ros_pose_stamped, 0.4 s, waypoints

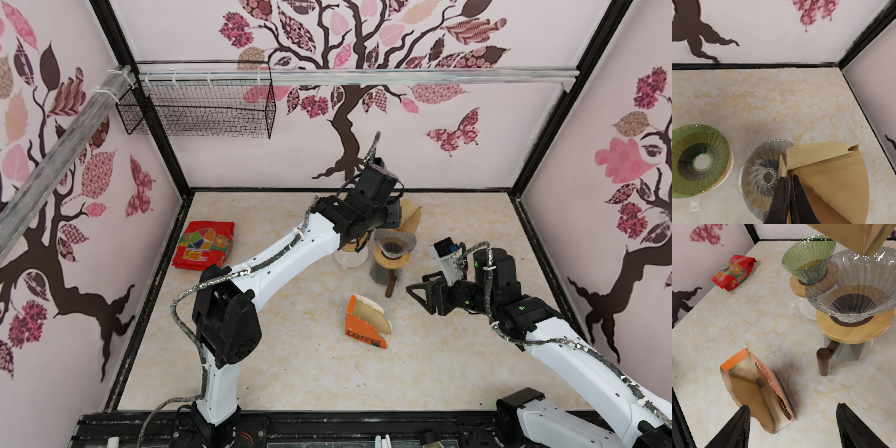R 262 -134 187, 53 66 -53, 61 -73 -31, 61. L 411 -64 276, 67 -43 -60, -29 -90 32, 0. Camera -152 57 885, 65 0 -76, 0 -100 0
right_pose: {position: {x: 0.2622, y: -0.1336, z: 0.1867}, orientation: {x: -0.845, y: -0.225, z: -0.389, w: 0.290}}
right_gripper: {position: 0.0607}
left_pose: {position: {x: 0.4114, y: -0.0642, z: 0.2756}, orientation: {x: 0.893, y: -0.069, z: 0.393, w: 0.210}}
left_gripper: {position: 0.0004}

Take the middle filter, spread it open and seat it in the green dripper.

right_pose: {position: {x: 0.2405, y: -0.1036, z: 0.1459}, orientation: {x: -0.768, y: -0.363, z: -0.429, w: 0.306}}
right_gripper: {position: 0.0682}
left_pose: {position: {x: 0.4247, y: -0.0626, z: 0.2366}, orientation: {x: 0.931, y: -0.055, z: 0.292, w: 0.210}}
left_gripper: {position: 0.0000}
